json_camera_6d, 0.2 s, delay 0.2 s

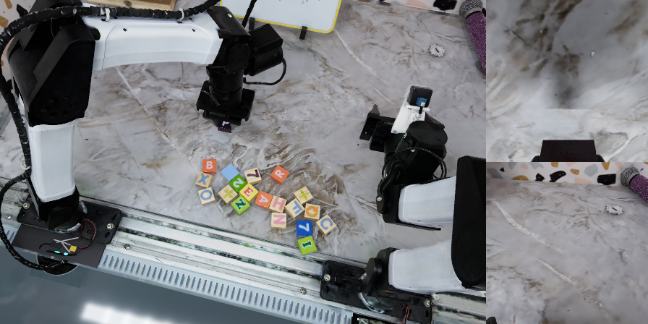R 321 -98 720, 25 -70 67, 97 19 -17, 94. L -36 -83 743, -4 43 90, 97 22 -6, 28. Camera 697, 0 -41 -91
{"right": {"position": [0.321, -0.098, 0.720], "rotation": [0.004, -0.688, -0.726, 0.967, 0.186, -0.171], "gripper": 0.094}, "left": {"position": [-0.036, -0.083, 0.743], "rotation": [0.225, -0.876, 0.426, 0.973, 0.222, -0.058], "gripper": 0.028}}

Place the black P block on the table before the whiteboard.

{"right": {"position": [0.321, -0.098, 0.720], "rotation": [0.003, -0.688, -0.726, 0.967, 0.186, -0.171], "gripper": 0.094}, "left": {"position": [-0.075, -0.126, 0.761], "rotation": [0.243, -0.877, 0.414, 0.970, 0.228, -0.085], "gripper": 0.018}}
